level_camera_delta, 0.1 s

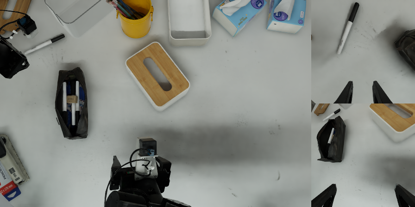R -35 743 36, -28 68 68, 95 28 11, 88. L -347 765 295, 14 97 20, 77 2 -63, 28. Camera 868, 2 97 23, 100 -2 0

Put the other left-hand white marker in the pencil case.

R500500500500500500501 L492499534519527485501
